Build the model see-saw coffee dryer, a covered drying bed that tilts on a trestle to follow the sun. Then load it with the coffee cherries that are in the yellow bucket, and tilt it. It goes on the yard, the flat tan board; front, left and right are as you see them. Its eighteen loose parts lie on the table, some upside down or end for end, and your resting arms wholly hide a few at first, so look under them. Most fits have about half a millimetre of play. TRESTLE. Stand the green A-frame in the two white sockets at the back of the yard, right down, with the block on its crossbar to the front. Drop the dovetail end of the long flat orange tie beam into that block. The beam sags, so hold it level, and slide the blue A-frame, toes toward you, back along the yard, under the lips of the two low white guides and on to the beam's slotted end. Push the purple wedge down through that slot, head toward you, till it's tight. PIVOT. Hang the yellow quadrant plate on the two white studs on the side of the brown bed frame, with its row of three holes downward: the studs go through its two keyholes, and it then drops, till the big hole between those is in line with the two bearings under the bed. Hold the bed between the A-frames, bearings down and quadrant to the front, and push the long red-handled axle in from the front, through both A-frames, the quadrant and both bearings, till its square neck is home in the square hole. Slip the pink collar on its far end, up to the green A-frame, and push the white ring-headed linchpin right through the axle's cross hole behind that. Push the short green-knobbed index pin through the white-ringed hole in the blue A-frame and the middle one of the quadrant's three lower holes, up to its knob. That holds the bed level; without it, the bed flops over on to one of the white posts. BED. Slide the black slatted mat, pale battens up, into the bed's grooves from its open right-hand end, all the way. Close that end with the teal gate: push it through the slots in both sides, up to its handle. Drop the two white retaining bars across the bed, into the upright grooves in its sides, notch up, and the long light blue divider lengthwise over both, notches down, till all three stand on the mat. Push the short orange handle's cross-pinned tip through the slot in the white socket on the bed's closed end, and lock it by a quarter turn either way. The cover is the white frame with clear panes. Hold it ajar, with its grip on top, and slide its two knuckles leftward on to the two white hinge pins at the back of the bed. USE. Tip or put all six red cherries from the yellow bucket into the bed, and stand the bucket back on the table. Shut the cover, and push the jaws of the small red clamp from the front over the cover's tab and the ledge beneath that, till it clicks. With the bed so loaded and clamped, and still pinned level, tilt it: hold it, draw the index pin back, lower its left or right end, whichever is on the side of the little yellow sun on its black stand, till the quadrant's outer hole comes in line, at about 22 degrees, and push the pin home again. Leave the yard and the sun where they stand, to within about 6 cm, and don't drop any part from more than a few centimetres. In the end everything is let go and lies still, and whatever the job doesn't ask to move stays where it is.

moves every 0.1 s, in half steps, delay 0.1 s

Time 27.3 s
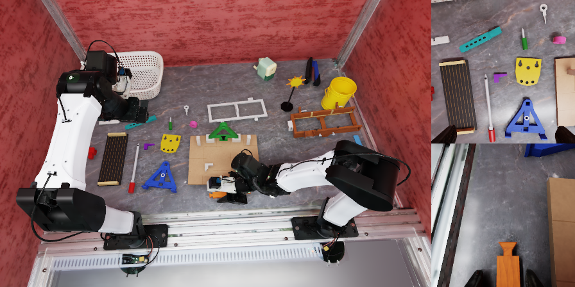C560 R494705317429570493489499599035 L429651361503593536600500494089

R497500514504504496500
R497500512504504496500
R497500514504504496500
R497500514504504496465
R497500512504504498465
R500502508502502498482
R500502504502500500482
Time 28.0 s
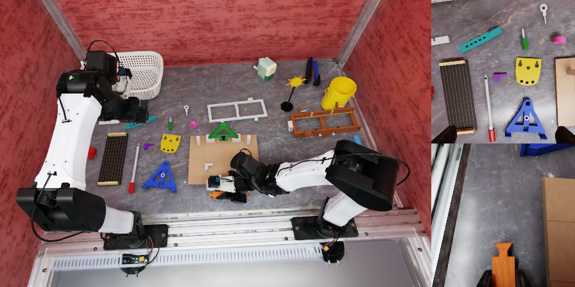C560 R493705318430571494491498600019 L429651361503593536600500494089

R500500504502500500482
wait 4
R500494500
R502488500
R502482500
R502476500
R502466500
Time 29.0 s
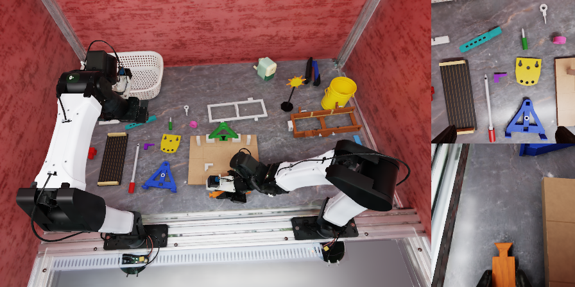C560 R494705318431572495491498600019 L429651361503593536600500494089

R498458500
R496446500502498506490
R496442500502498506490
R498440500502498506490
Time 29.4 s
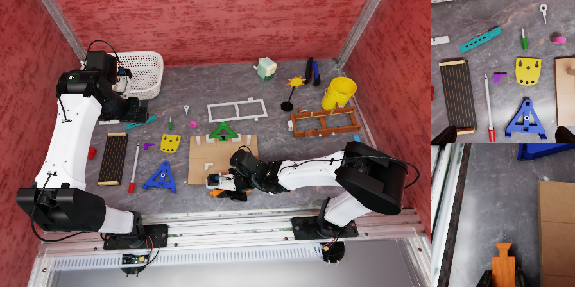C560 R494702318432573495491498600019 L429651361503593536600500494089

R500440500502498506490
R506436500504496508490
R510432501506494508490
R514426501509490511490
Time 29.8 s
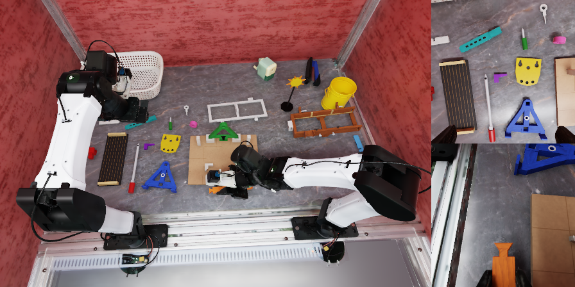C560 R494695319431572496491497600019 L429651361503593536600500494089

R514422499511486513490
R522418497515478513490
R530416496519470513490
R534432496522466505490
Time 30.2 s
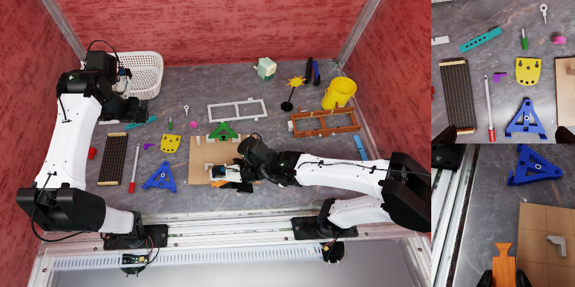C560 R496685321428570499488489599019 L429651361503593536600500494089

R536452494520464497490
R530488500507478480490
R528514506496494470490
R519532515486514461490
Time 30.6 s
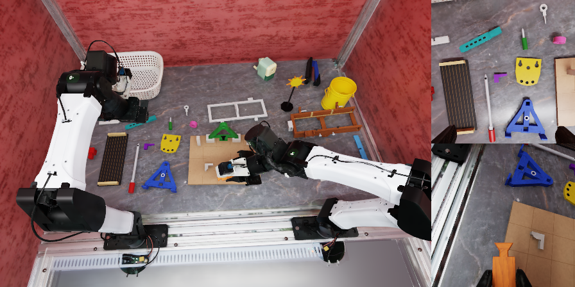C560 R501678324430572498476479595019 L429651361503593536600500494089

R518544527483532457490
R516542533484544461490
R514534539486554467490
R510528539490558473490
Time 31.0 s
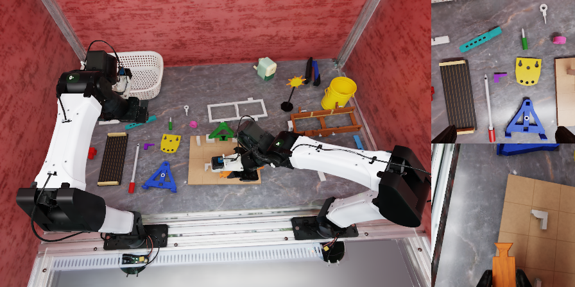C560 R503684329447585502486489598019 L429651361503593536600500494089

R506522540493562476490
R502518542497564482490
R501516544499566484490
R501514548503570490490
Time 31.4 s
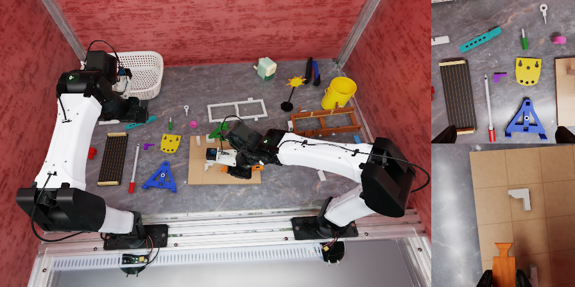C560 R503689336461591513512491599019 L429651361503593536600500494089

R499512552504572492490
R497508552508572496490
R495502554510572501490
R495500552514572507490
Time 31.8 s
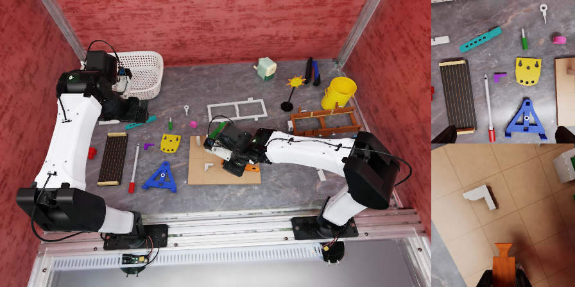C560 R503692342472593524539488592019 L429651361503593536600500494089

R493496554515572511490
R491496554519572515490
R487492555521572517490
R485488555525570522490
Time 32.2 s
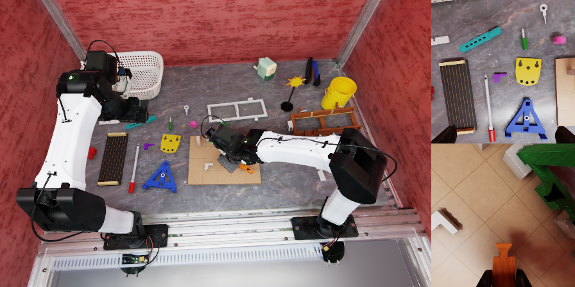C560 R503694350483591539569482571019 L429651361503593536600500494089

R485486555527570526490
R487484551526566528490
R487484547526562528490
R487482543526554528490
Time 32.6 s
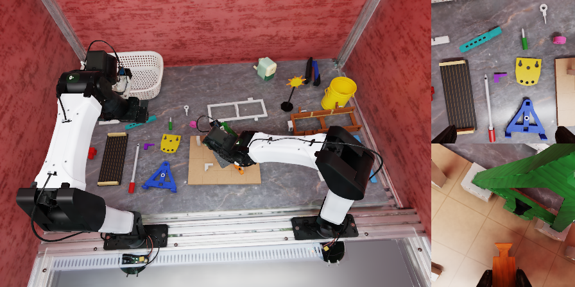C560 R502695357491585552588482545019 L429651361503593536600500494089

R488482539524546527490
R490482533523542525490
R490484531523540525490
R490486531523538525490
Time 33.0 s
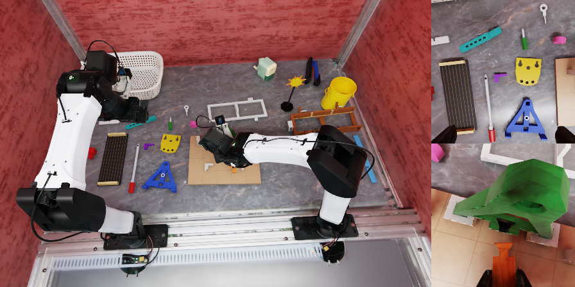C560 R501695362495579561596488524019 L429651361503593536600500494089

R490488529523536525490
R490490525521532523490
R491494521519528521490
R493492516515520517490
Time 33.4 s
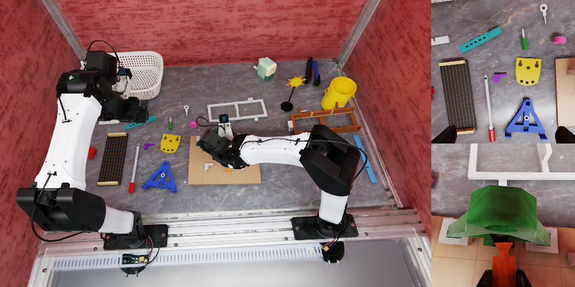C560 R500695365498574567600495508019 L429651361503593536600500494089

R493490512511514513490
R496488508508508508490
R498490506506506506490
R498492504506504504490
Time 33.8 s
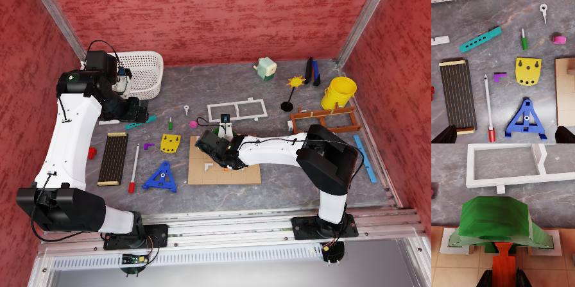C560 R500695366498572569600499503019 L429651361503593536600500494089

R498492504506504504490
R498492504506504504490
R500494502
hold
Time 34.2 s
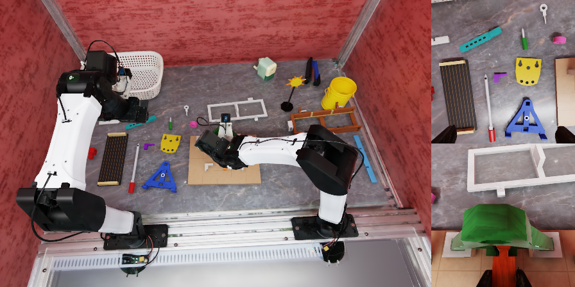C560 R499694367498571571600501501019 L429651361503593536600500494089

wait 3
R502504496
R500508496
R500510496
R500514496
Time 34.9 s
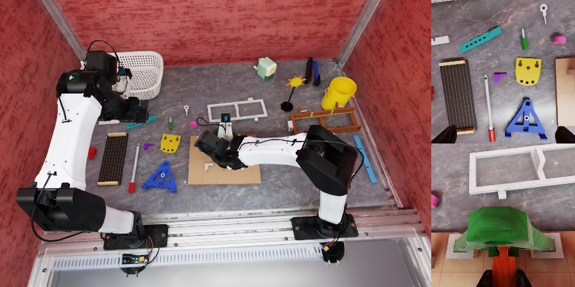C560 R499694367498570572600502501019 L429651361503593536600500494089

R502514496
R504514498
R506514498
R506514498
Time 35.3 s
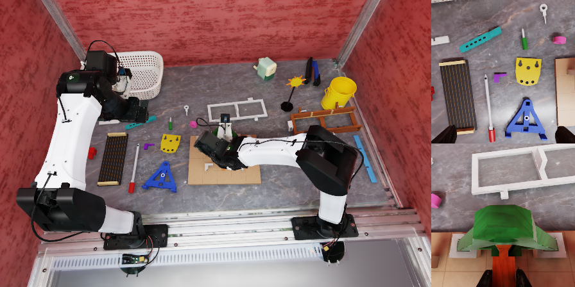C560 R498694367497569572600503501019 L429651361503593536600500494089

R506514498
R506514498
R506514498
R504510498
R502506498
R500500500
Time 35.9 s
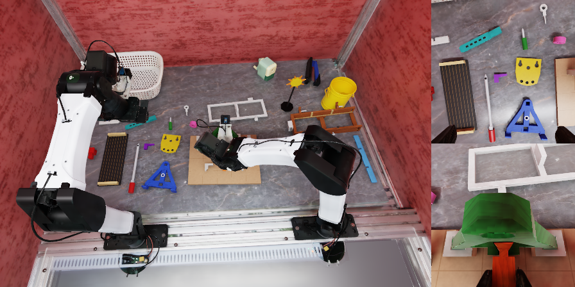C560 R499695366498570572600502501019 L429651361503593536600500494089

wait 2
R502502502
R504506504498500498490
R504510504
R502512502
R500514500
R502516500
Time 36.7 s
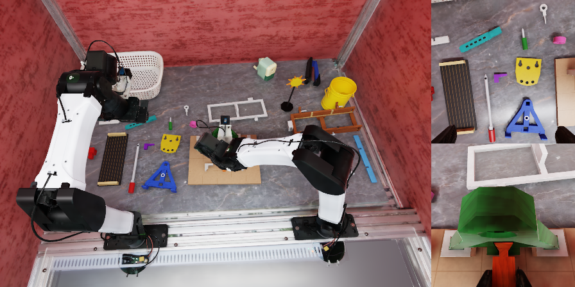C560 R499697366499570571600501501019 L429651361503593536600500494089

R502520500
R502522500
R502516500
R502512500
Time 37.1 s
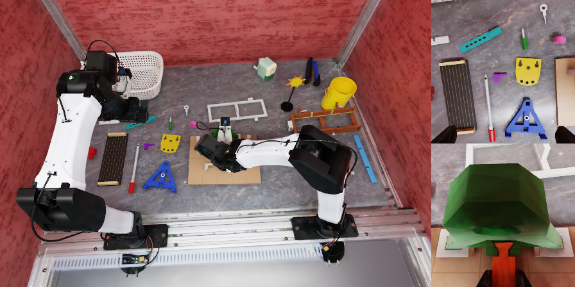C560 R499699367498570572600501501019 L429651361503593536600500494089

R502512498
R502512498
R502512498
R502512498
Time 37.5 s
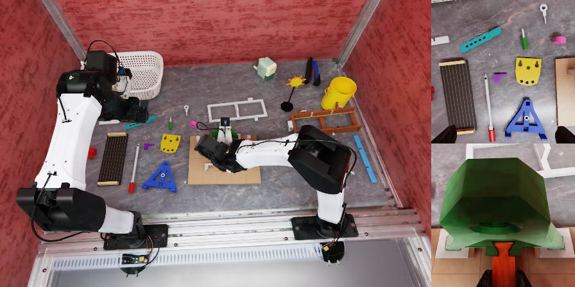C560 R499699367498569572600502501019 L429651361503593536600500494089

R502512498
R502512498
R502512498
R500500500500500500490
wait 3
R498498496500500500525 L500512496494492500460
R496496494500498500525 L502524494486486499460
R498496494500498500521 L507564482472476496460
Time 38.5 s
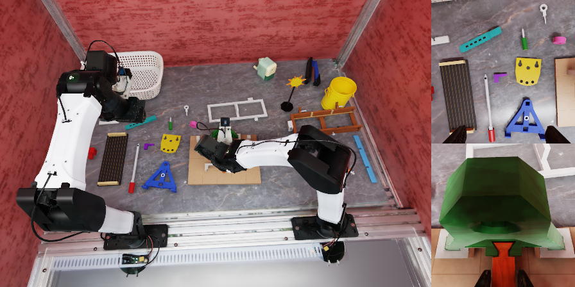C560 R499699367499569572600501501031 L429651361503593536600499495060

R500494498 L510602473458466496472
R499484490 L521636449448456497481
R495474482 L530650438444452499494
R496464472 L543642424448450501500
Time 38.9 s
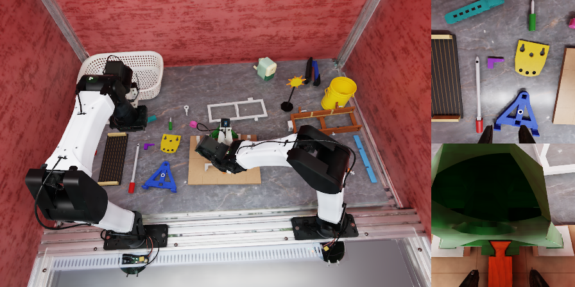C560 R499700366499570572600500501042 L432666357501599516600498508022

R496452464 L551630421456450501500
R504436464498500506500 L559606423466454498500
R508422464496500508500 L563590426474458496500
R520416475487498511500 L562572438483464491500
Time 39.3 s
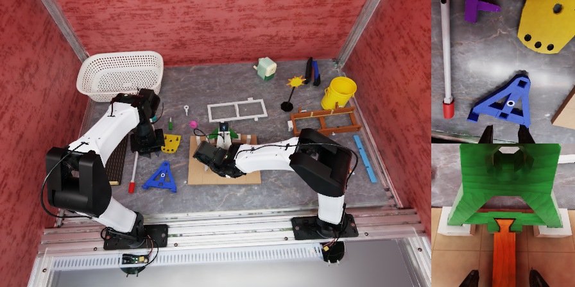C560 R499698361499571570600498503042 L441687344499600492596503527022

R525422479479494511500 L561564446487470489500
R533428484471490510500 L546552461493476490500
R541430488465486510500 L536544472497482490500
R551422489461478510500 L521526485498486492500
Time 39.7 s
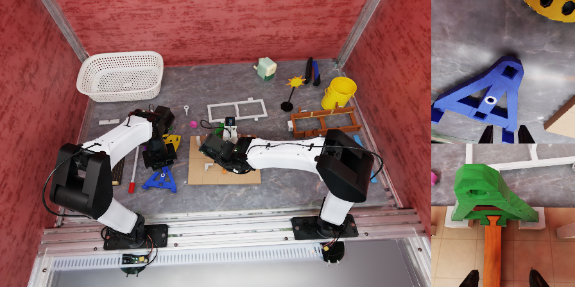C560 R504690358496577563600502504042 L449697336504599485593502537022

R555412489457472511500 L511512491498490496500
R567396492459466516500 L506502494498494498500
R579386493459460518500 L503500490496496498500
R587386489463460520500 L501500486494496498500
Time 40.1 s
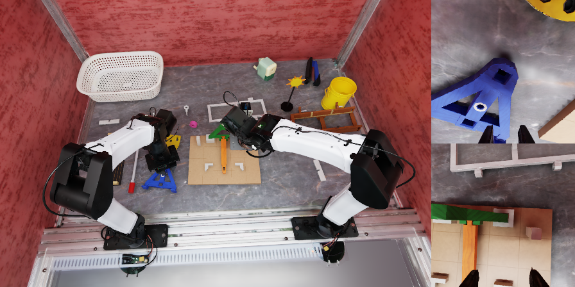C560 R516680361489588547599508509042 L451699336506599487592499540022

R585388485469458520500 L501500484494498500500
R581394481477460523500 L499500486494498500500
R579398479480462525500 L499500486
R577398481488468525500 L499500488
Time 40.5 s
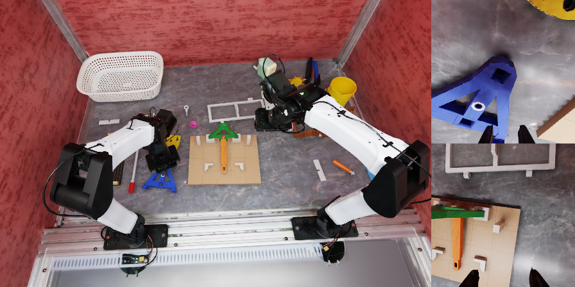C560 R533666366478592532597518516042 L451700336507599487591499541022

R575398482494472528500 L497500490
R575400482500478528500 L498498494
R577402485504482528500 L498498496
R577410487508488527500
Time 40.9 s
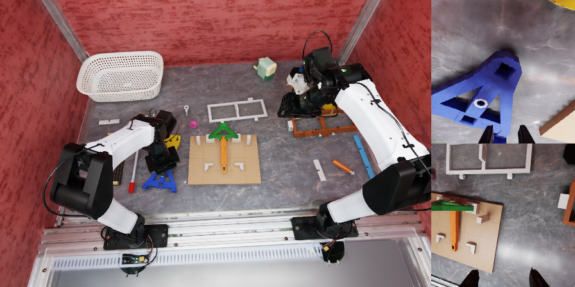C560 R547657369470592527595526517042 L451700334507599485591500541022

R575418490512492527500
R567446492512494527500
R560466496512498527500
R532490496511494521500
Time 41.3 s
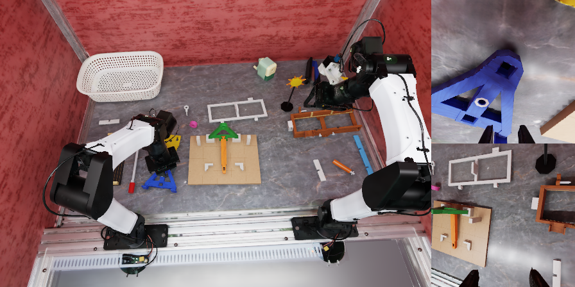C560 R567647371462587532593535513042 L451700334507599484591500541022

R508506494509492517500
R486504493507488514500
R480490495509490511500
R482474499512492509500
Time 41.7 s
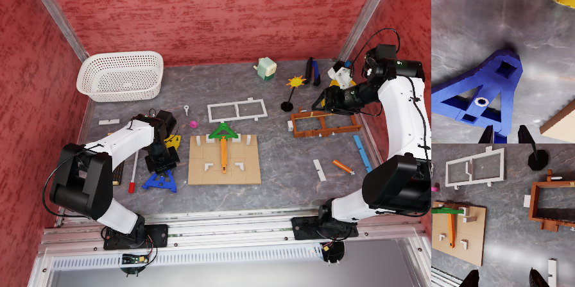C560 R572651370459585532591540512042 L451699334507599485591500541022

R484474499512494509500
R484476495510494509500
R484476495510494509500
R486478495508494506500
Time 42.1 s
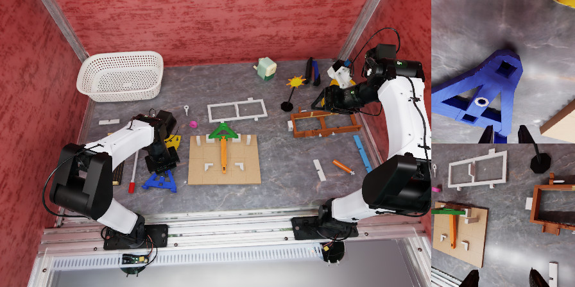C560 R571651371457584532590541514042 L451699334507599485591500541022

R490480495508496504500
R494484496506498502500
R498488496
R500494498
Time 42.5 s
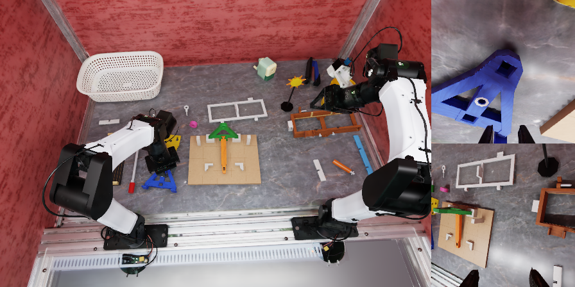C560 R569648370454582534589543517042 L451699334507599485591500541022

hold
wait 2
L506512498
L512520495500500496500
L512520497
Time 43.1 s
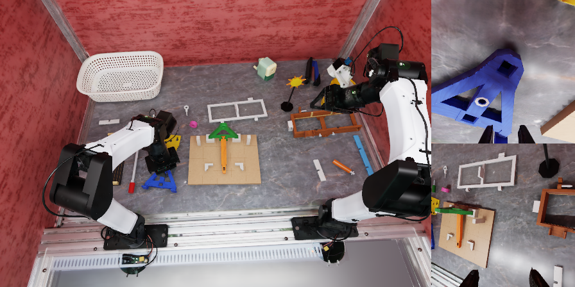C560 R569648370454582535589543518042 L451700333507598484591500541022

L512522503
L510522509
L510524507
L510526505
